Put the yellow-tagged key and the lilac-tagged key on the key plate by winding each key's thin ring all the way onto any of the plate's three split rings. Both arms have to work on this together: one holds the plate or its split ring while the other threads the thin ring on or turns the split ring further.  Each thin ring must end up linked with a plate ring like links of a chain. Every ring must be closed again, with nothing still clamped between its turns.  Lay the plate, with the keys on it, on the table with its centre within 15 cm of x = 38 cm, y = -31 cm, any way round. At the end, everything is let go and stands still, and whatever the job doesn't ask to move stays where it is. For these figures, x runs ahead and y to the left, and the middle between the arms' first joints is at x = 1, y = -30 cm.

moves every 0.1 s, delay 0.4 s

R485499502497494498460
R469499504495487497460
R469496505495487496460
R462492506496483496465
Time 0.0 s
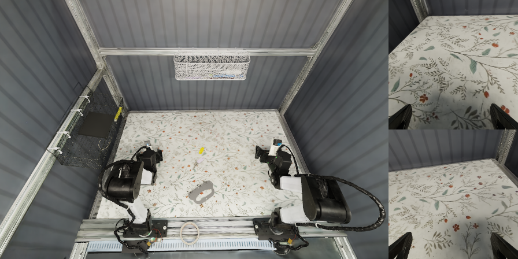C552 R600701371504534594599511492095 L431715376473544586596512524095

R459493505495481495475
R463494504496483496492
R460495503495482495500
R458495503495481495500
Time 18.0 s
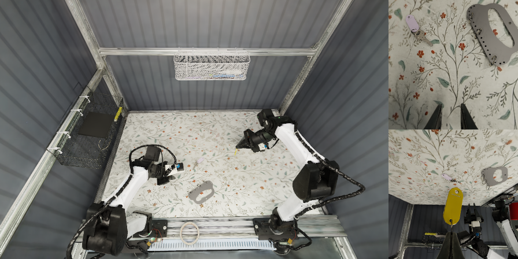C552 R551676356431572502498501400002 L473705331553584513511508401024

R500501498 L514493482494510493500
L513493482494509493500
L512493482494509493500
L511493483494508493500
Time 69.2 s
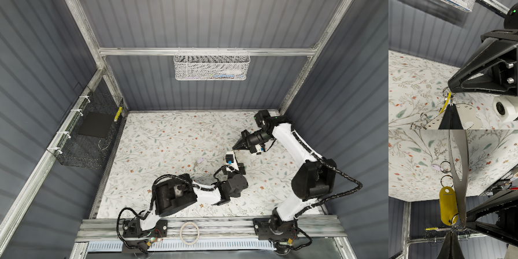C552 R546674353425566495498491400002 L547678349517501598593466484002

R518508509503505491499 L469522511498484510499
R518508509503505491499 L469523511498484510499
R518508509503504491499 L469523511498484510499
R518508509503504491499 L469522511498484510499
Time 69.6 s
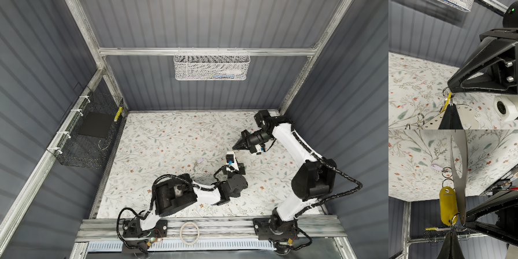C552 R546674353425566495498491400002 L547678349518501598593468484002

R518508509503504491499 L469522511498484510499
R518508509503505491499 L469523511498484510499
R518508509503505491499 L469522510498484510499
R518508509503504491499 L469522510498484510499
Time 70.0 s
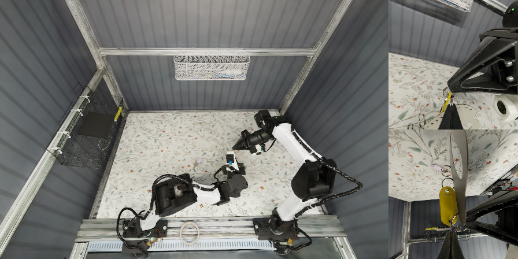C552 R546674353425566495498491400002 L547678349518501598593469483002

R518508509503504491499 L469522510498483509499
R518508509503504491499 L469522511498483509499
R518508509503505491499 L469522511498483509499
R518508509503505491499 L469522511498483509499
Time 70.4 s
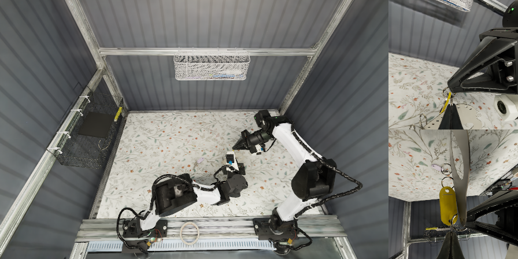C552 R546674353425566495498491400002 L547678349518501598594469483002

R518508509503504491499 L469522511498483509499
R518508509503504491499 L469522510498483509499
R518508509503504491499 L469522510498483509499
R518508509503505491499 L469522511498483509499
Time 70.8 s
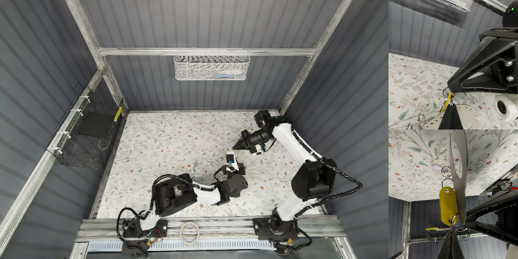C552 R546674353425566495498491400002 L547678349518501598594469483002

R518508509503505491499 L469522511498483509499
R518508509503504491499 L469522510498483509499
R518508509503504491499 L469522510498483509499
R518508509503504491499 L469522511498483509499
R518508509503505491499 L469521511497478510499
R518508509503505491499 L469520511495473511499
R518508508503504491499 L469518511494468512499
R516508507503504491499 L467517509494465513499
R515508504501503491499 L465517506496464514499
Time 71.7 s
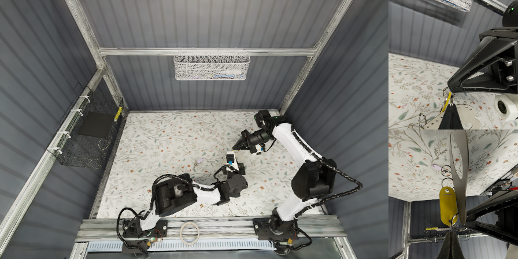C552 R546674353425566495498491400002 L547678349518501598594469483002

R514509502501503491499 L464517505497465515499
R513509501500503492499 L461516503501476517499
R513508500499503492499 L459515503504487519499
R513508500500503492499 L458515503507494520499
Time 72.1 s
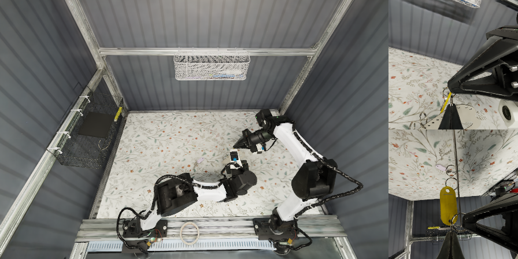C552 R548674355425566498496493400002 L549678351505509599596471498002

R514508502500503492499 L460511505507499520499
R518509505501504491499 L464509508507500521499
R519510508502505491499 L464510511506499521499
R520510509503505491499 L465509512503489520499
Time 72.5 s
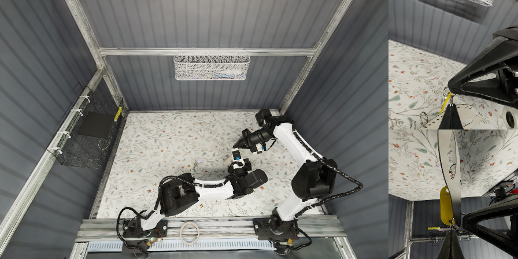C552 R546674354425566496498492400002 L548678350500510599596471503002

R520510509503505490499 L467508512501480519499
R520511509503505490499 L468507512500472517499
R520511509503505490499 L468506512500468516499
R519512507502504489499 L467505510500466514499
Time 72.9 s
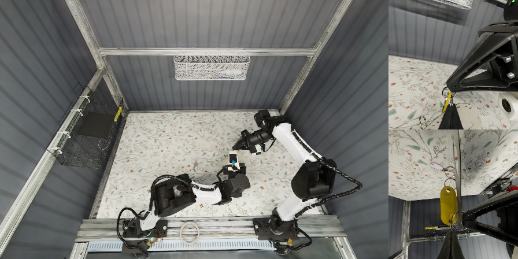C552 R546673353424565495499491400002 L547678349516502599597481484002

R517512504501504489499 L466504507499465514499
R517512502500504489499 L465504505500469511499
R517513502500504489499 L465506504500473508499
R517513501499504489499 L465507503501477506499
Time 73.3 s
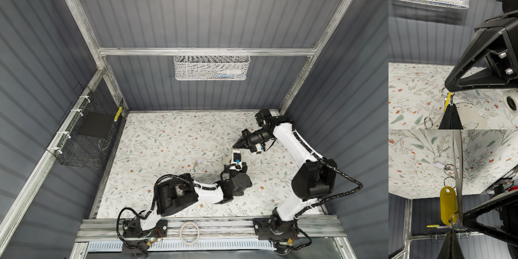C552 R547673355423564498497493400002 L548677351508503600599492492002

R517513501499504489499 L465506504501478505499
R517513501499504489499 L465506504502478504499
R517513501499504489499 L465506503502478504499
R517513501499504489499 L466506503501478504499
